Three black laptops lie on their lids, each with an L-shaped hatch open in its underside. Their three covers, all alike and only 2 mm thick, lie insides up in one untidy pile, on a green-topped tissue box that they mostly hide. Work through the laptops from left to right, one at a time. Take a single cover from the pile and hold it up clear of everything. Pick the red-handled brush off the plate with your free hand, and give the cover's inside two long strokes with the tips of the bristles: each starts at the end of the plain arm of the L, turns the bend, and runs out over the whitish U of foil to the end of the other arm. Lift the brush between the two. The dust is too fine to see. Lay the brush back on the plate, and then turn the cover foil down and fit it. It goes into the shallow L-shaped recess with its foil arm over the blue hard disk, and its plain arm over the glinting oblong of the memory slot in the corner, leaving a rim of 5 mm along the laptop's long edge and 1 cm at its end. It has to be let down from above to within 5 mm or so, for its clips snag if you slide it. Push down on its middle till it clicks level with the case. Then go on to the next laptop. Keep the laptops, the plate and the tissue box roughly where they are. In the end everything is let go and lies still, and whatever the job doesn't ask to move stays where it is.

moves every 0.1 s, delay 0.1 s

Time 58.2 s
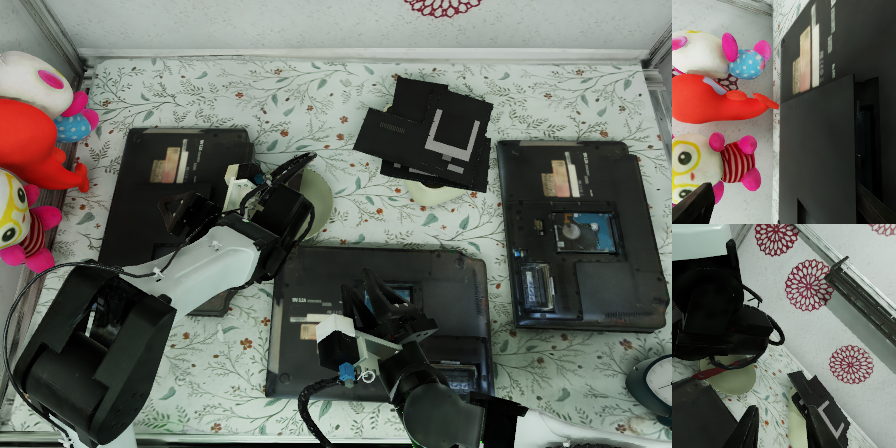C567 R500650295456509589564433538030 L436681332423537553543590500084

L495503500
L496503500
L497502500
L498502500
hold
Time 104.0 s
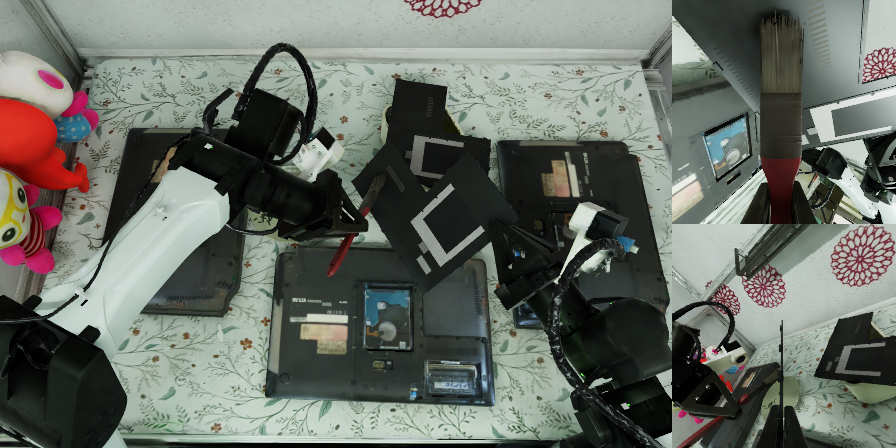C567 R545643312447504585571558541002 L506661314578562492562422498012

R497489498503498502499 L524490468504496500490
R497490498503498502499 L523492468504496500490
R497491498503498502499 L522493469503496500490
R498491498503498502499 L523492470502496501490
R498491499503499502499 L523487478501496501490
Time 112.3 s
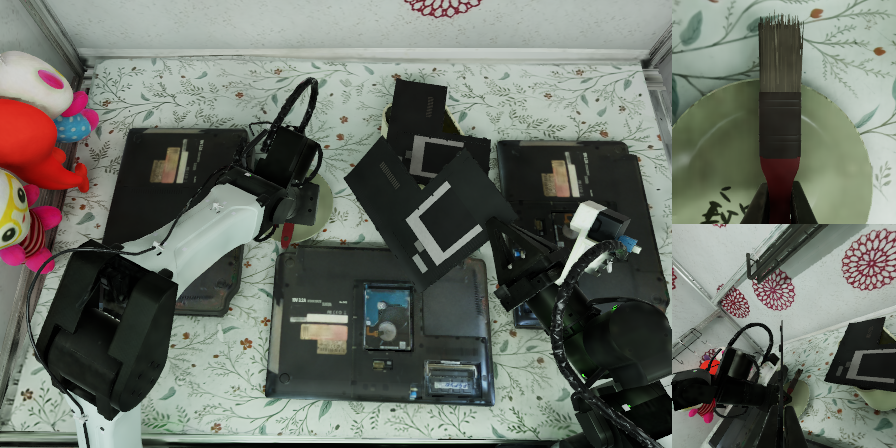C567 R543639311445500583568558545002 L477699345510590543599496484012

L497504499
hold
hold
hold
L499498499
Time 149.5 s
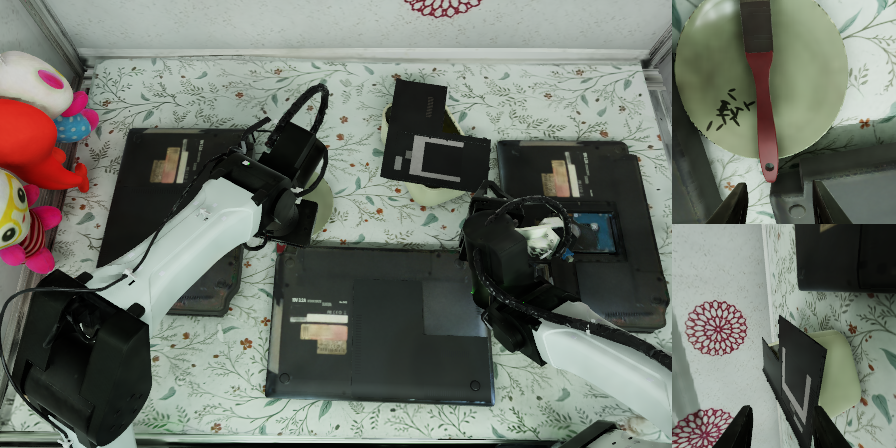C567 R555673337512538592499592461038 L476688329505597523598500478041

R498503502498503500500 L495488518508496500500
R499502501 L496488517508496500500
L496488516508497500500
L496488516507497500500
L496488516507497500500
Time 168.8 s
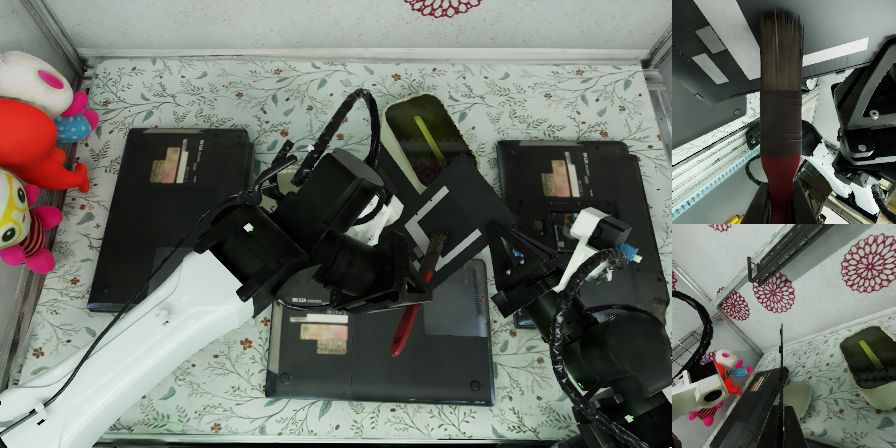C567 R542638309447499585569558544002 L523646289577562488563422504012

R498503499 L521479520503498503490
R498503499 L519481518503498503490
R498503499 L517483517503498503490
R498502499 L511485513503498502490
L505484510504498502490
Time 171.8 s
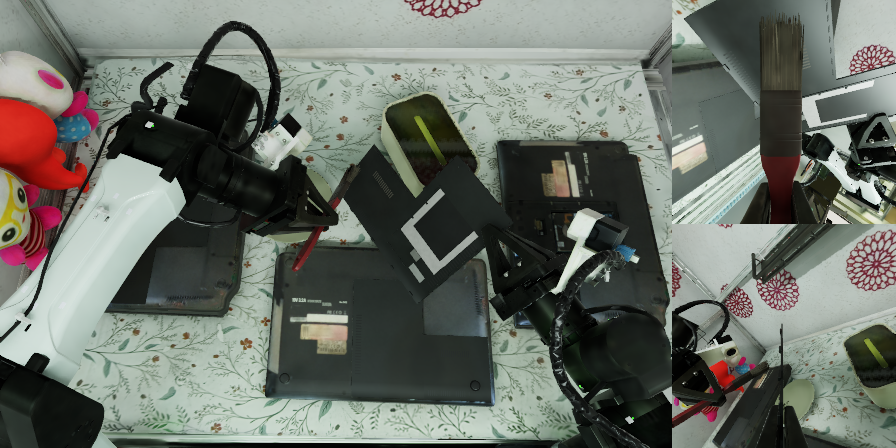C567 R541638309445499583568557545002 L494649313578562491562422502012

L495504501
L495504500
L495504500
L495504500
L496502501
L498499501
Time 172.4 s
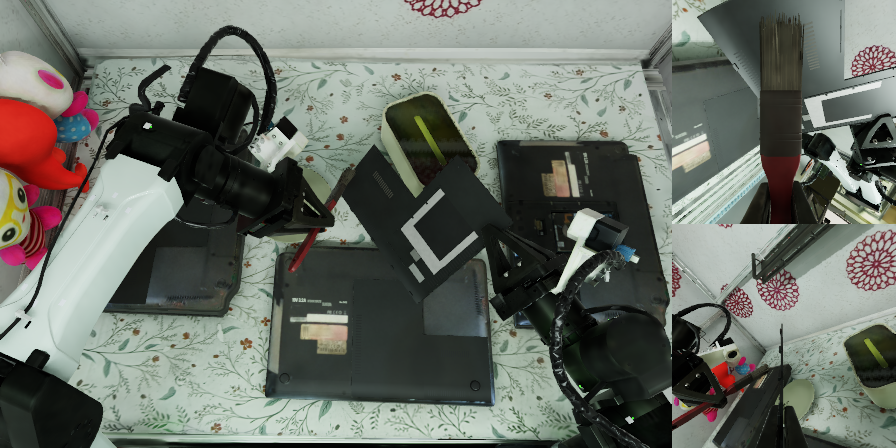C567 R541638309445499583568557545002 L493650313578562491562422503012

L499498501
hold
hold
L500498500
hold
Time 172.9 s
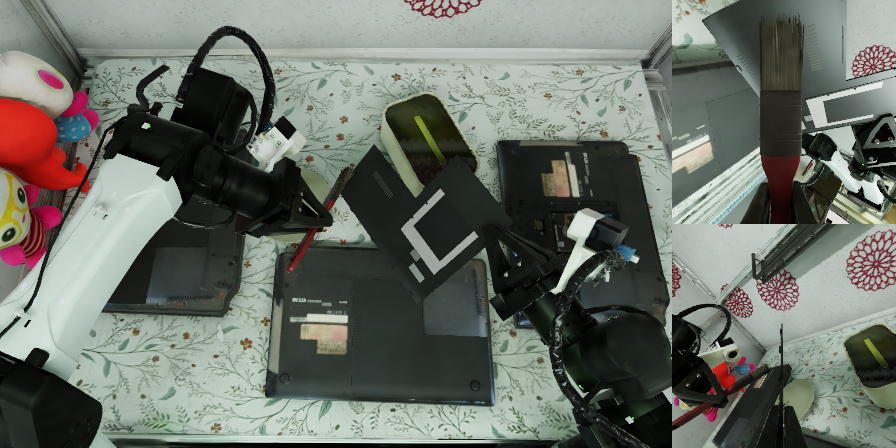C567 R541638309445499583568557545002 L493651313578562491562422502012

L500498500
L500497500
L500497499
L500498499
L506503506502499500490
L512508512502498499490
L516514514
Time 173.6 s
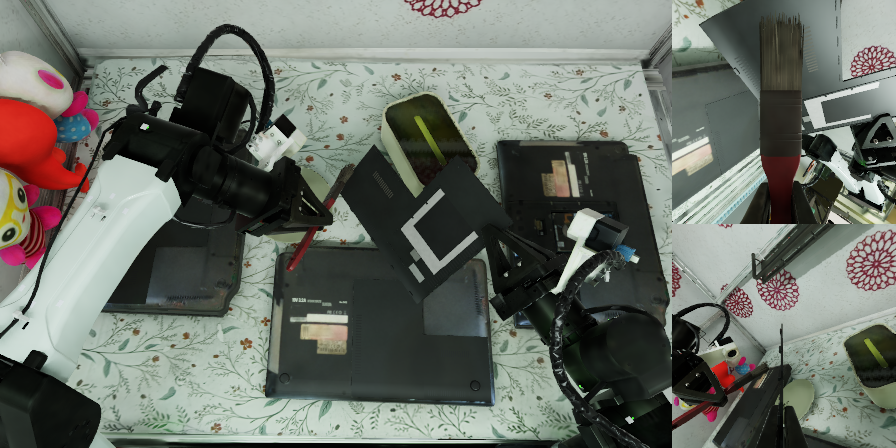C567 R541638309445499583568557545002 L493650314579561493562421501012

L518520514
L520522510
L520525507497499502490
L519522498496498503490
L518518492497497503490
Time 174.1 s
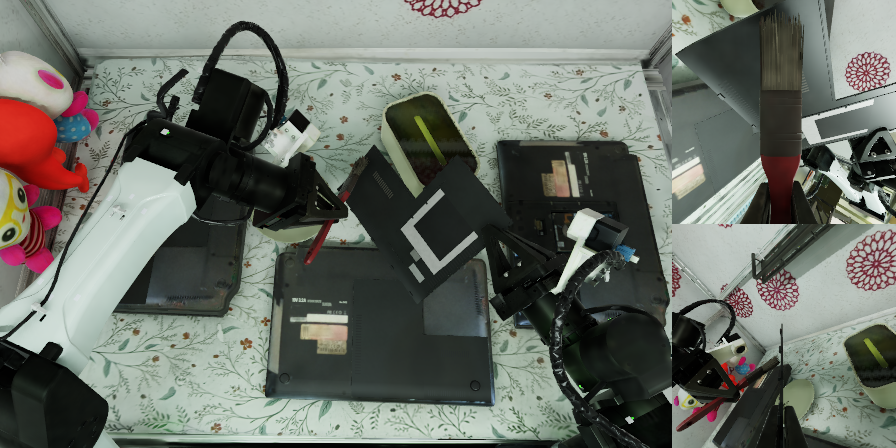C567 R541638309445500583568557545002 L498652317580559495559419499012

L520514483497497503490
R499497499 L522507476499497503490
R498494499 L524501472501497502490
R498494499 L524499471502496502490
R499494500 L523501472501496502490
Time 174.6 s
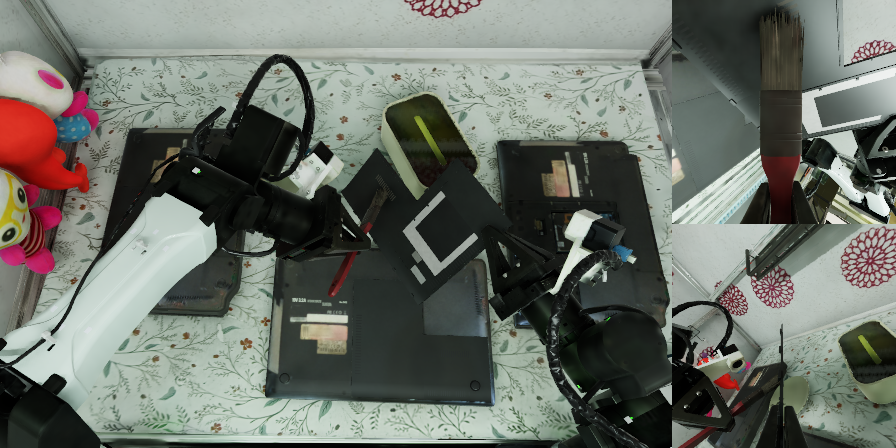C567 R542640309446502584570557544002 L506656306580560492560420501012

R499494500 L523503473501495502490
R499495499 L523502475500495503490
R499495499 L524502476499495503490
R500496500 L524495483499496504490
R500498500 L523492490499496504490
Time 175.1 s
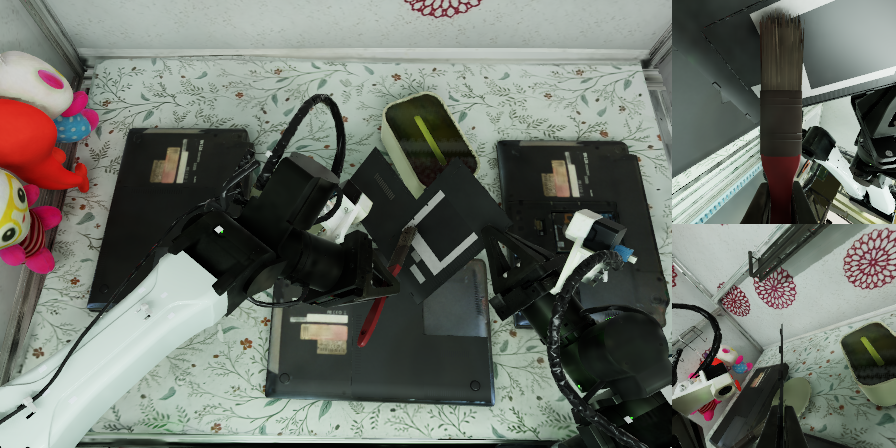C567 R541639309445501584569557545002 L514654291579561491561421501012

R500497500 L524484501500496504490
R499497500 L525477509500497503490
L525476516499497504490
L523481517498497506490
L521485515497497507490
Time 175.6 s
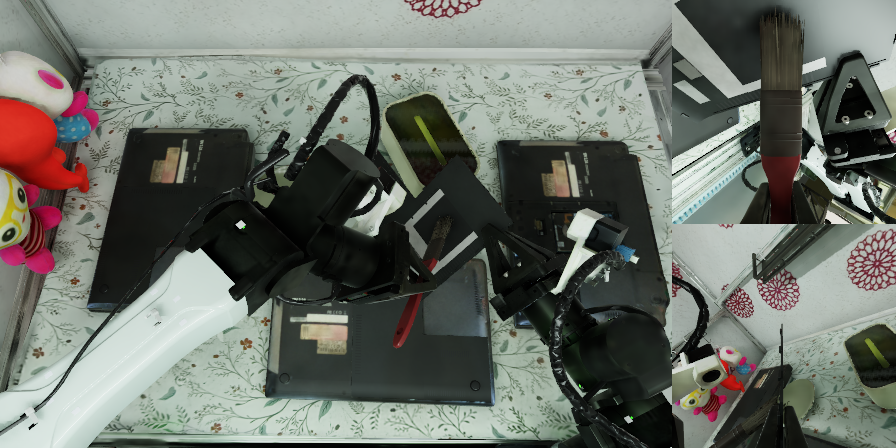C567 R541638309445499583568557546002 L524642291580559492560420500012

L520487513497497507490
L517489510497497507490
L515490509497497506490
L506489504497497506490
R501502500 L498488500497497506490
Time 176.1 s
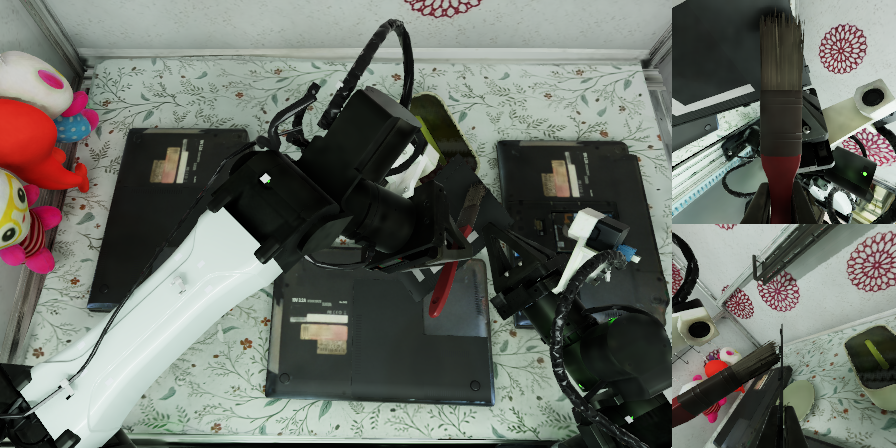C567 R541637309445499583568557546002 L531630296580559492560420499012

R501503500 L492487496498497505490
R501503500 L490486496499497504490
R501504501 L494496498499498504490
R501503500 L497500500499498504490
R500503500 L499504502500498503490
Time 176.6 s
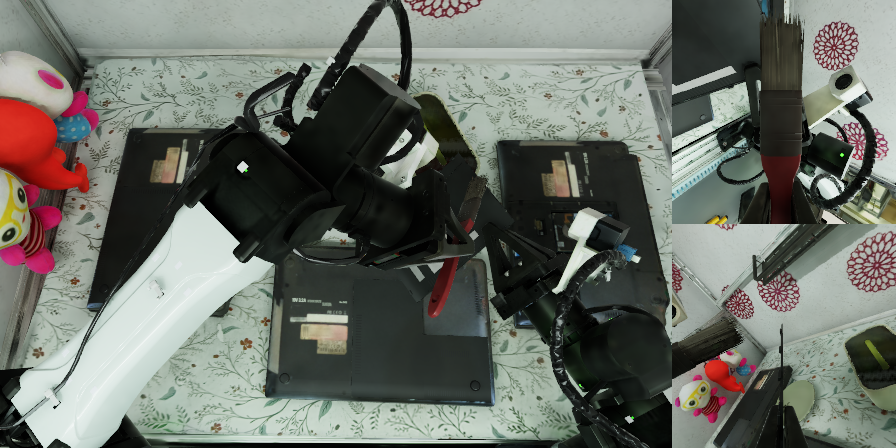C567 R541637309445499583568557546002 L528622294579560492560420500012

R500502500 L501504503500498503490
L502505504501498502490
L502504504501498502490
L502504505
L502504504
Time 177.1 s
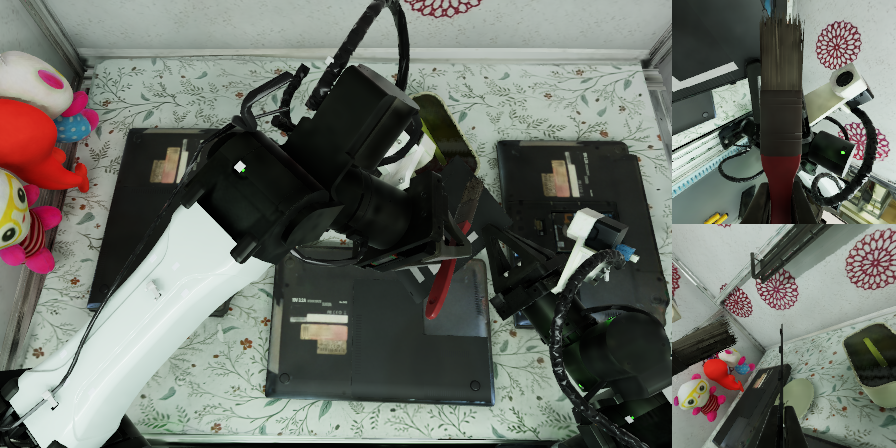C567 R541638309445500583568558545002 L528623293579561492561421501012

L502503503
L502503502
L502503502
L502502502
L501501501
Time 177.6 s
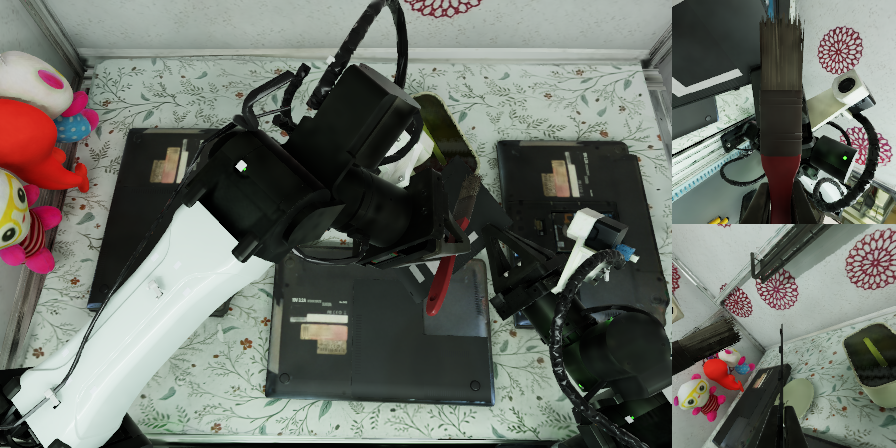C567 R541638309445500583568558545002 L528623294578562494562422501012

hold
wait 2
L489508505502500503490
L477516510504499507490
L467524514506499510490
L458527517508499512490
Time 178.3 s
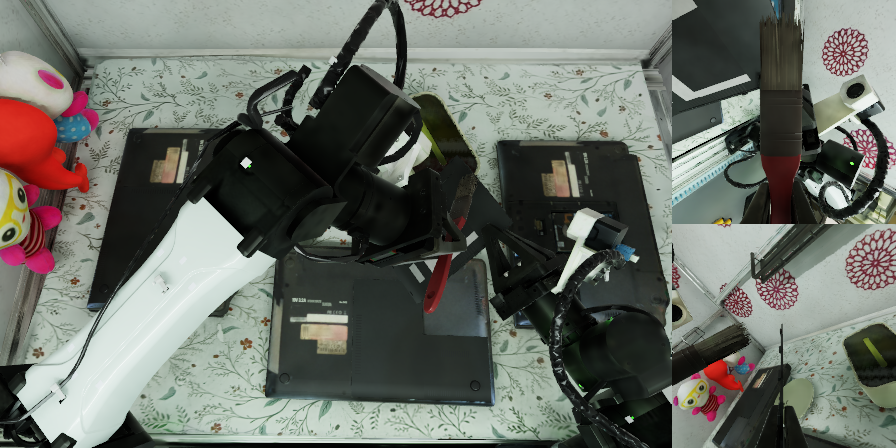C567 R541638309445500583568557545002 L526627296576565494565424501012

L456522515510500512490
L456518513512501511490
L456518512512502511490
L456520513511502512490
L468513508509502509490
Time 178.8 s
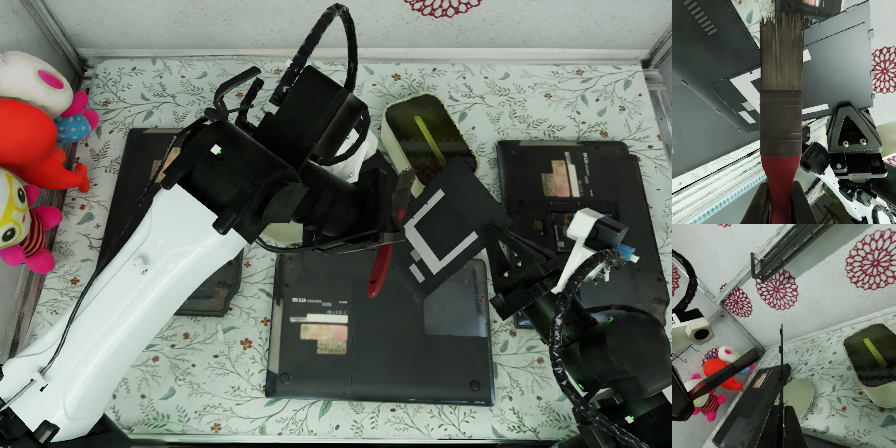C567 R541638309445500583568557545002 L511637304566575502575434497012

L468514508509502509490
L465516508509502510490
L459519512510501511490
L458521517511501512490
L461523518512501512490
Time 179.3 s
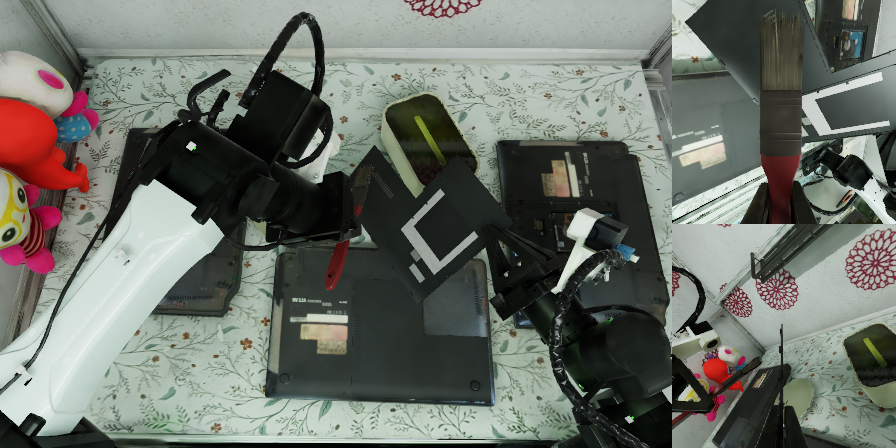C567 R541638309445500583568557545002 L499645309555583508583445493012

L464523519512502512490
L470525522512502511490
L475526525513502511490
L479528527512501511490
L482531528512501512490
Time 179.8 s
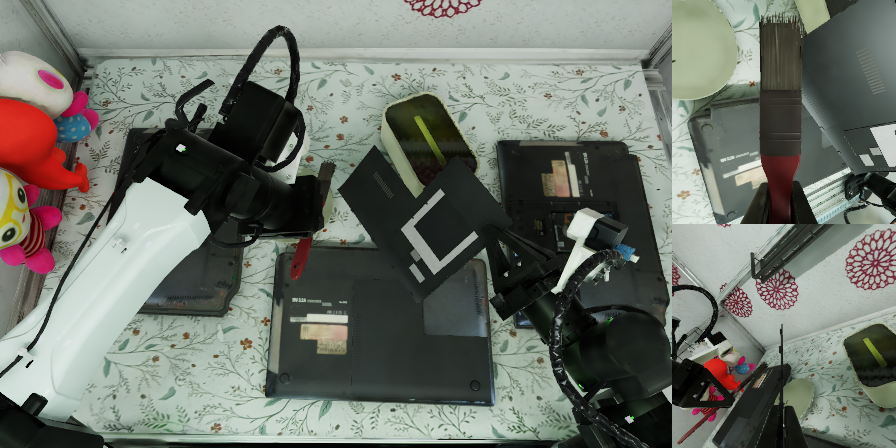C567 R541638309445500583568557545002 L488657317543589516590458489012

L483534531511501512490
L483541532510500513490
L482543533509500513490
L482542533509500513490
L483540533510500513490
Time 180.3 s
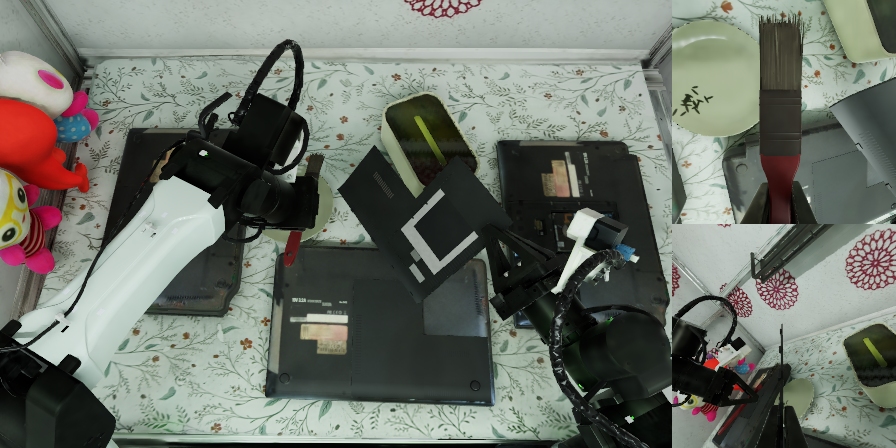C567 R541638309445500583568557545002 L484669327531591526595472485012

L483539533510500513490
L482540532510499514490
L482539532510499514490
L482539529509499513490
L483536525508499511490
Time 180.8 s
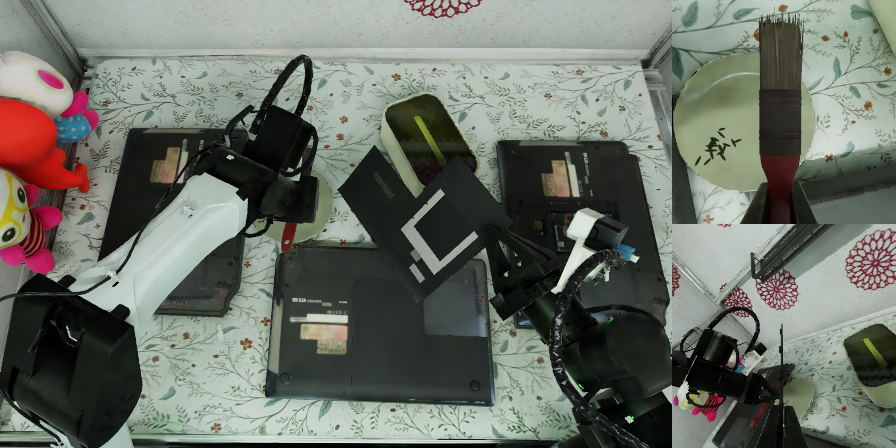C567 R541638309445500583568557545002 L480684338519592535598487484012

L484531521506500510490
L485524516505500508490
L488520511504500506490
L489518506503500505490
L490519503502500504490
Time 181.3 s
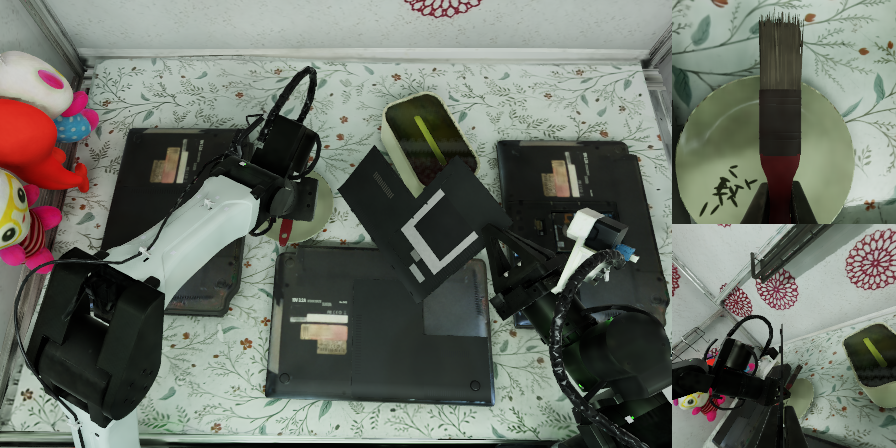C567 R541638309445500583568557545002 L478693344512591541598495483012

L491519502501500504490
L491519501500500504490
L491515501500500504490
L491515499499500504490
L490515498499500503490
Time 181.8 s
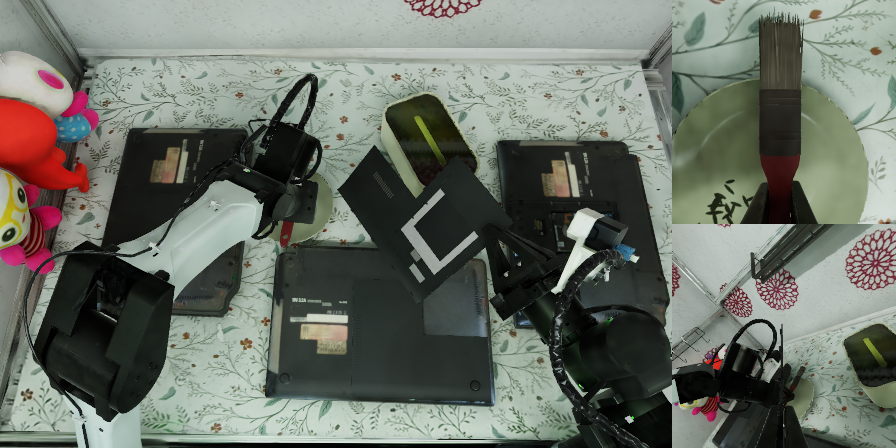C567 R541638309445500583568557545002 L477697345511590542598496483012

L490516498499500503490
L490515497499500503490
L491512498499500503490
L491510498499500503490
L491509498499500503490
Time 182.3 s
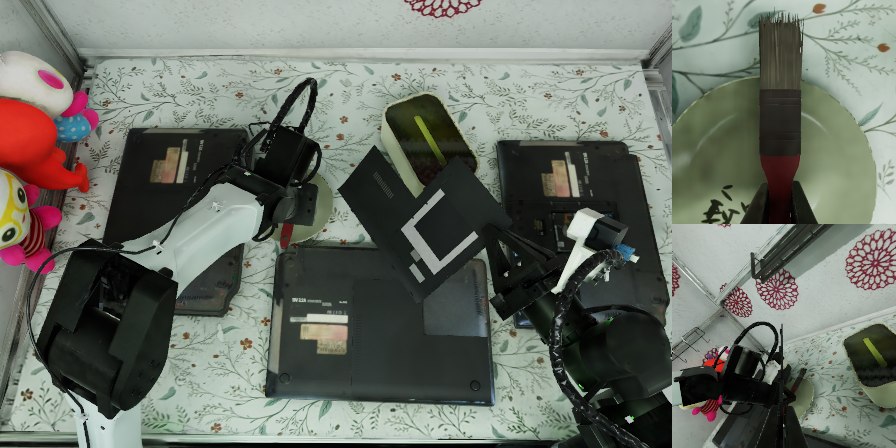C567 R541638309445500583568557545002 L477699345511590543598496483012

L491509497499500504490
L491509497499500504490
L492508497498500503490
L494506498
L496503499
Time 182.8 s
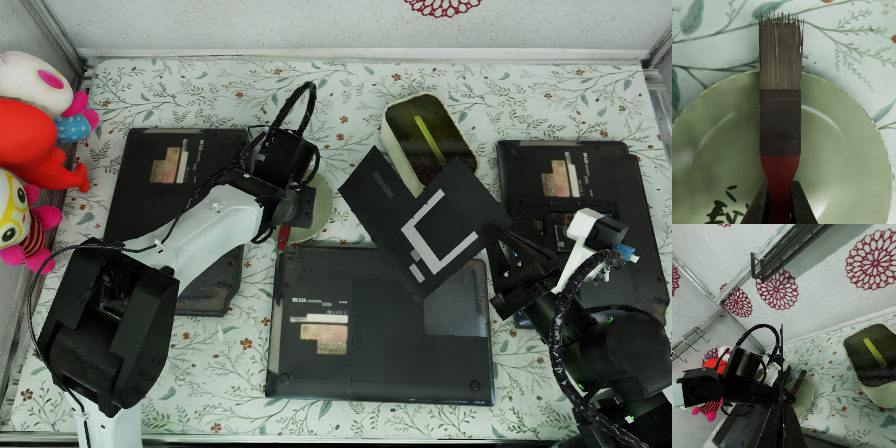C567 R541638309445500583568557545002 L476701345509590542599498483012

L498501499
hold
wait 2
L501499499500500500514
L501499499500500500508
L501499499500500500506
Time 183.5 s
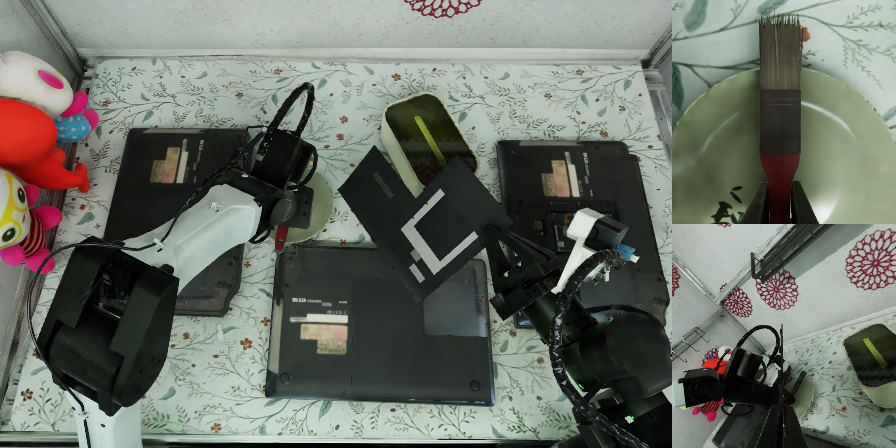C567 R541638309445500583568557545002 L475701345509591542599498483018

hold
hold
hold
hold
L501500499500500500515
L500500499500500500515
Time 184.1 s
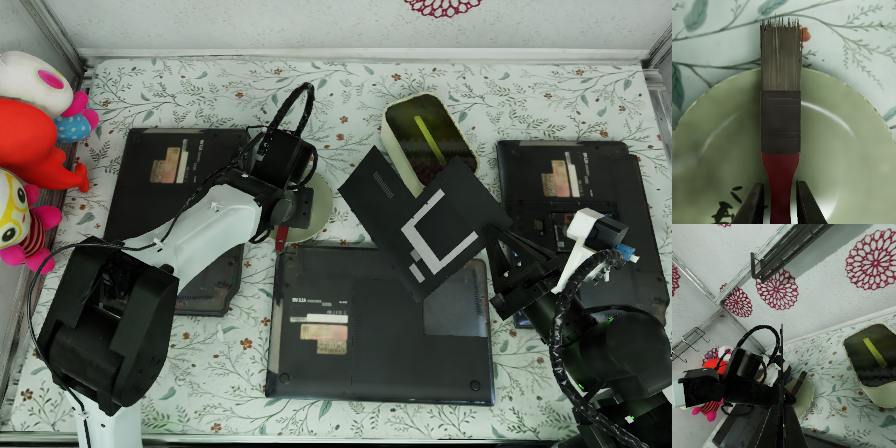C567 R541638309445500583568557545002 L475701345509591542599498483023

L500500499500500500508
L500499500
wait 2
L499490497499500500500
L498482494498499501500
L499471495500500500500
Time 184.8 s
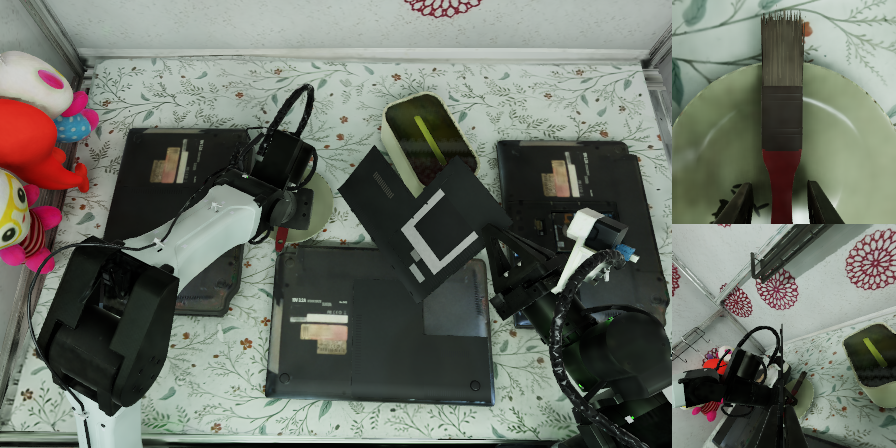C567 R541638309445500583568557545002 L474702344508591540599499483034

L502459501503500499500
R498503501494500502499 L493453502509503496500
R496506502489499503499 L482456499512507494500
R496508503484499505499 L472462492513511493500
R495515503479499505499 L466467493514514492500
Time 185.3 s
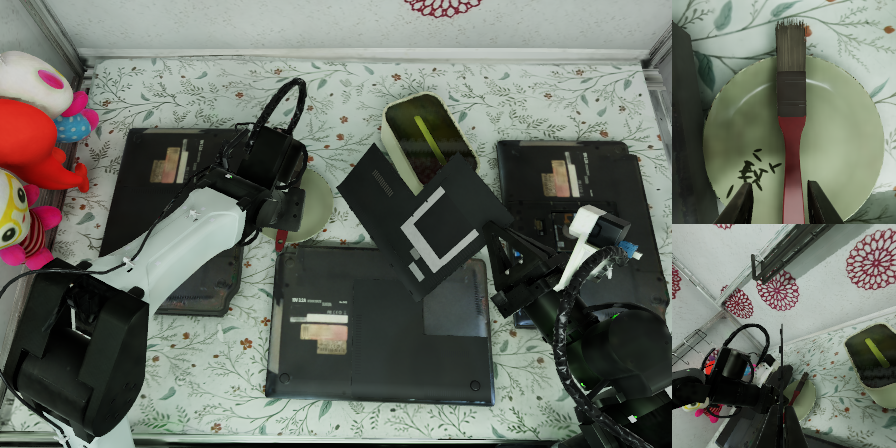C567 R541636309445500583567560544002 L470692340509590542598499481034

R495521502478499504499 L473470498514515491500
R494524502476499505499 L478468497516517490500
R493526501474499505499 L480466497518519490500
R494523500476499505499 L484469497516518491500
R493523499475498505499 L492470496518520490500
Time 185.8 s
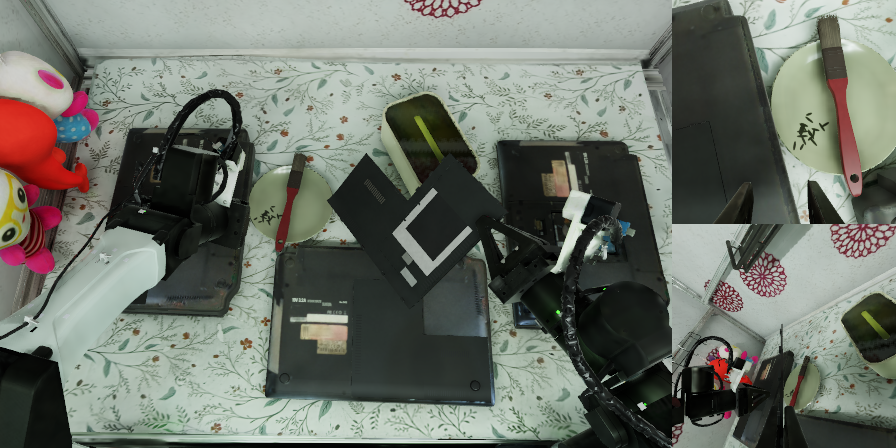C567 R540639312445515582563572529002 L454685334521584551595495469034

R492525499472498506499 L501472494520523489500
R492524499470498507499 L509476489521525488500
R491525499468498508499 L514475489523526488500
R493526498467499508499 L519473491525526487500
R493527497467499508499 L519472491526526487500
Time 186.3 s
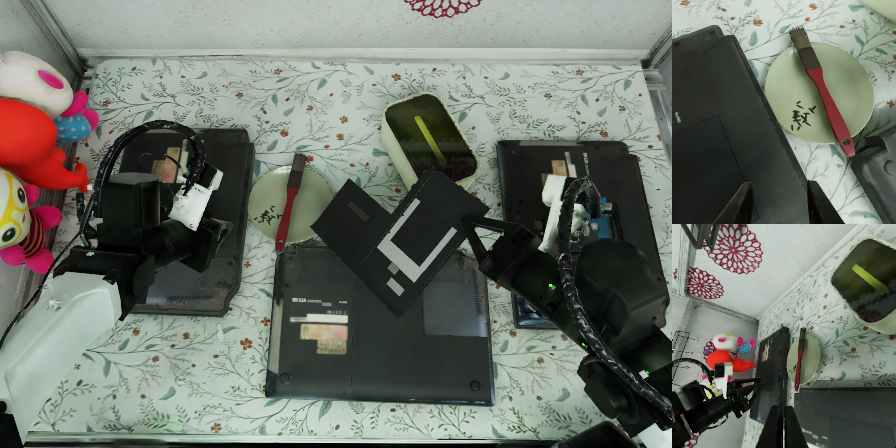C567 R536643314441533573556582508002 L450682328540572557586492449034

R493527495467499508499 L519470491526526487500
R493526494467499508499 L518469490527526488500
R493526494466499509499 L518469488527526488500
R493524493466499509499 L518469486527526488500
R492524492466498509499 L517470484527526487500
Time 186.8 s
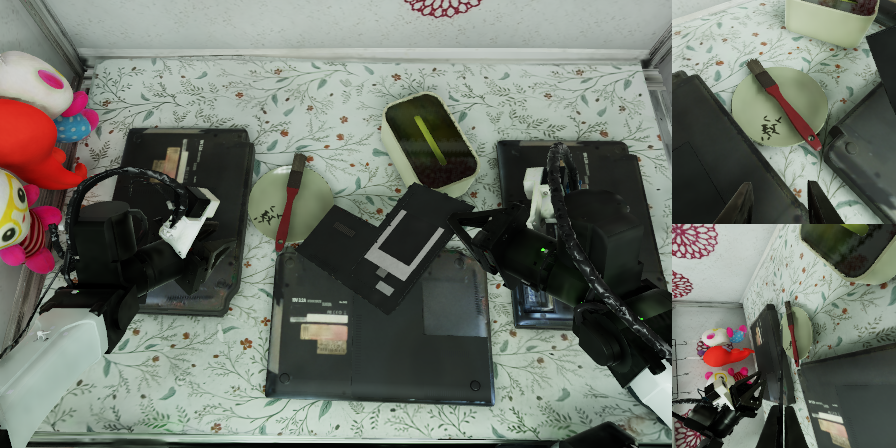C567 R533649317436550559548585479002 L454679323562553557570495429034

R492523491466498509499 L516469483527526487500
R491523490466498509499 L516470481527526488500
R492522489466498509499 L515472480526526488500
R492521488466498509499 L515475478525526488500
R492520488466498509499 L513478477524526488500
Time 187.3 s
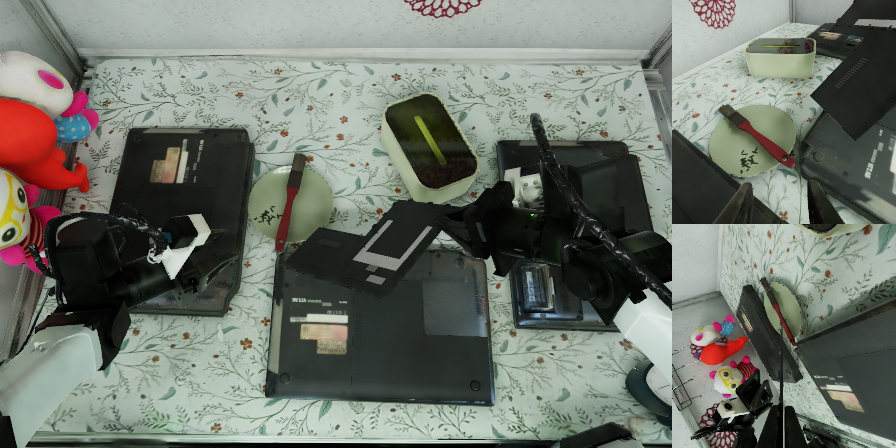C567 R530655319430560539541578452002 L458673317581531550551506414034

R492520487465498509499 L512479477523524489500
R492519486464498509499 L510479479522522490500
R492519485464498509499 L507482483517516493500
R492517484465498509499 L504485488513512495500
R494513483471499507499 L502488492509508497500
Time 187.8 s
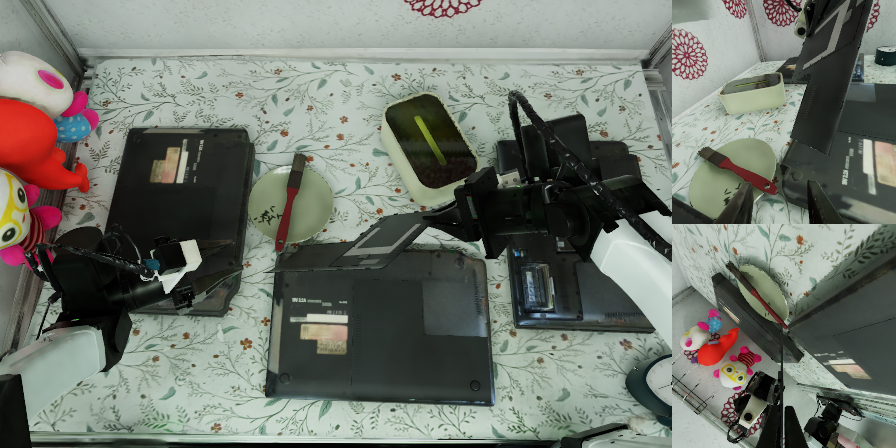C567 R527661321424563518535562430002 L461670311592514537534518408035

R495511482473499507499 L502491493507506498500
R496510483473499507499 L501493494505505498500
R496510485473499507499 L501494495504505498500
R496512485472499507499 L501495495503504498500
R496511484471499507499 L501498497502502499500
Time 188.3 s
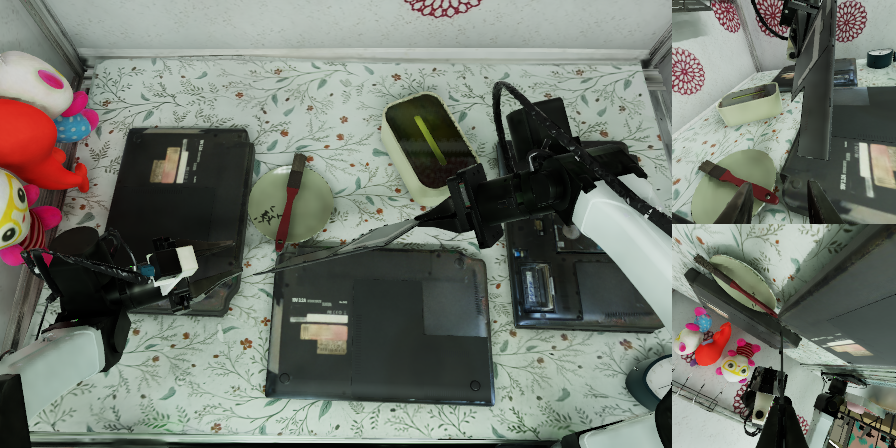C567 R525665322420560504532548418002 L462667310594511534531523408035

R497507483476500505499
R498504483481500504499
R500502481485500503499
R500501483486500503499
R500502484487500502499
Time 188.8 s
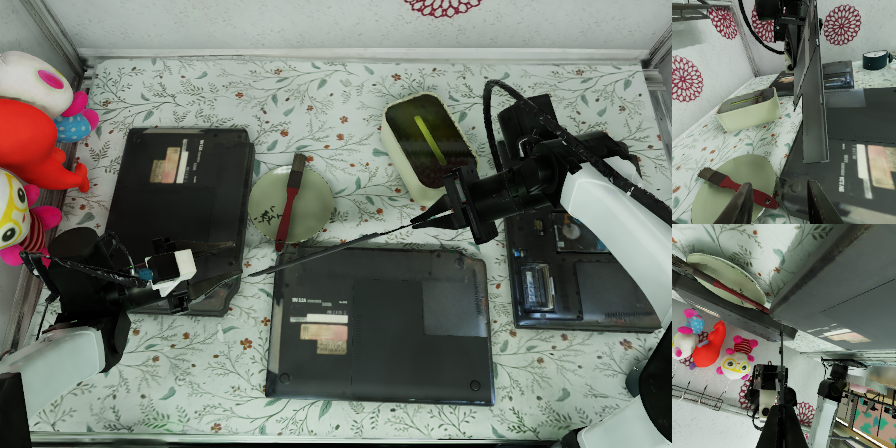C567 R523667321418558496532538413002 L462667309594509532529525408035

R501502485488500502499
R501503487489501501499
R501503490491501501499
R501503493494501500499
R501503495496500500499
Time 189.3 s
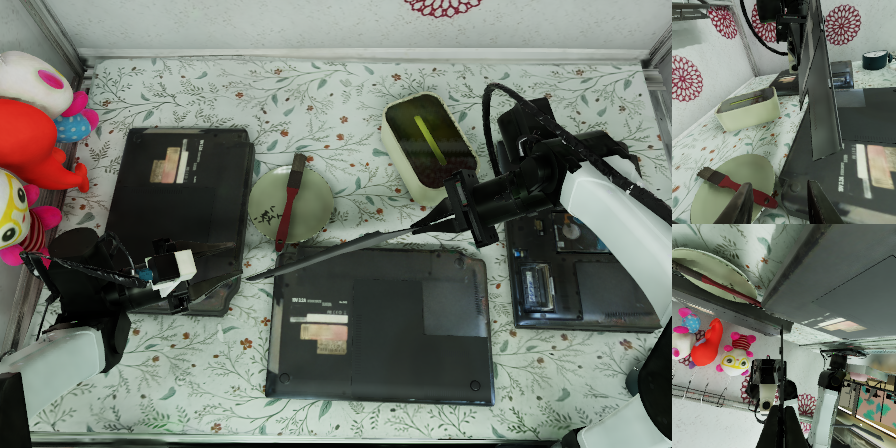C567 R523666319417555492531532410002 L462667309594509532529524408035

R501503497
R501503498
R501502499
hold
hold
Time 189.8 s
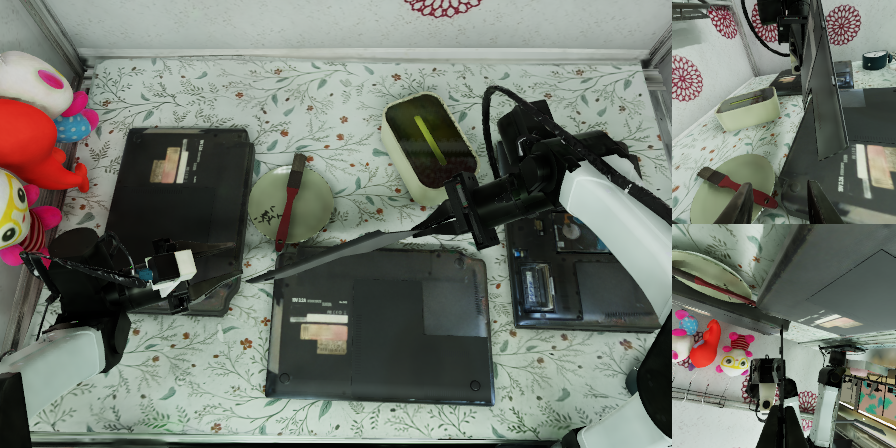C567 R523667318417555490530529409002 L462667309594509532529524407035

L503503495499499501500
L507505490499498502500
L514507483499498502500
L519503481502498503500
L522499489503499502500
L521496499505498501500
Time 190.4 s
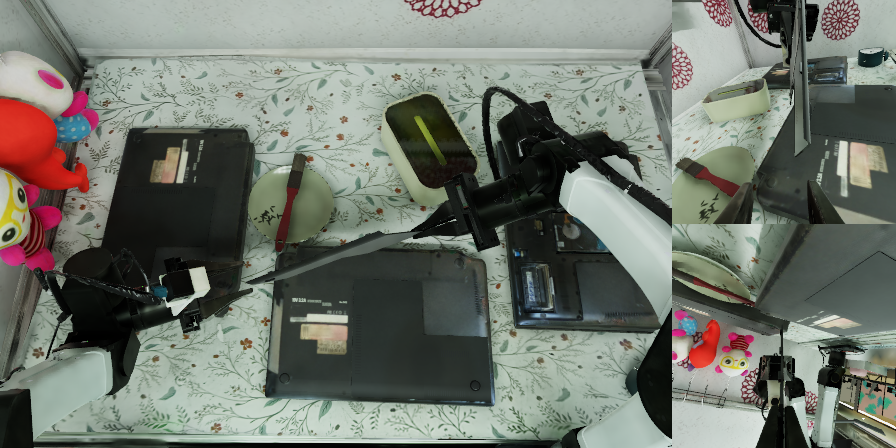C567 R524667317417555490531529409002 L466672303594513533530519407035

L514494506505498501500
L512495508504498500494
L511496508503498500494
L513497507
L511496506
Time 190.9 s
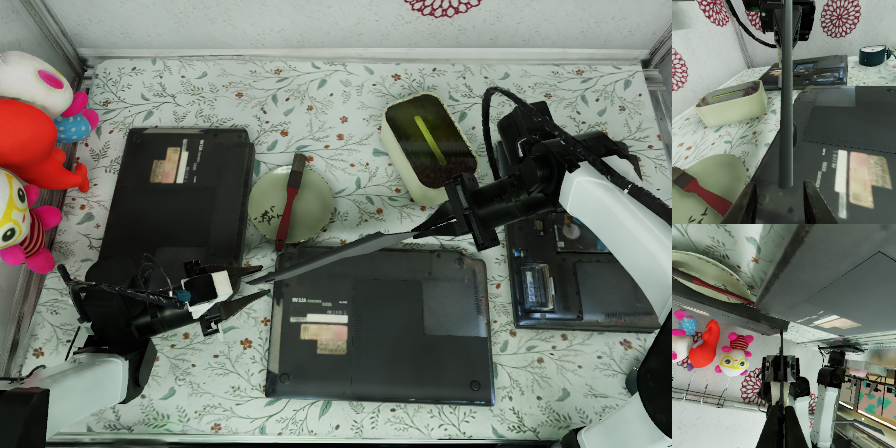C567 R524667317417555490531529409002 L472672303593514534530521407029

L510495506503500500500
L510495505503501500500
L511496504503501500500
L511495505503501500500
L508493506504501499484
